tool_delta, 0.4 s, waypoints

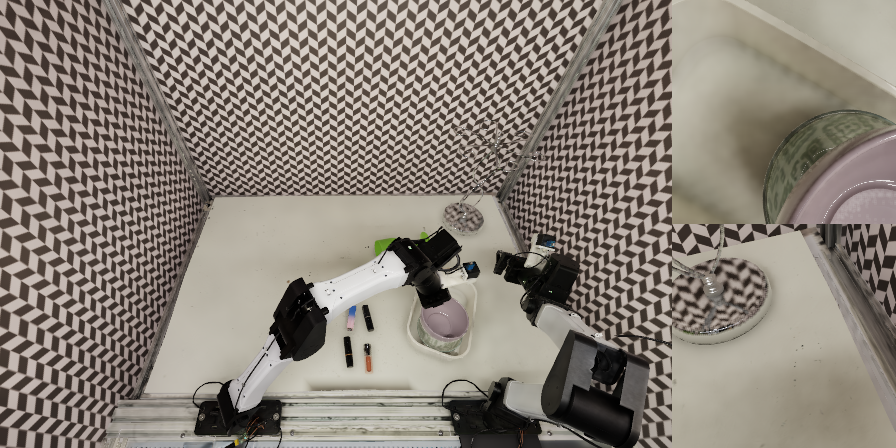R 497 739 473, 15 44 88, 97 11 -22, 94. L 253 731 353, 51 86 2, 13 -6 -99, 8. Camera 876, -1 77 63, 100 2 0

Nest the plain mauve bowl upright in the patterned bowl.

R500500500500500500500 L517498497502507501492
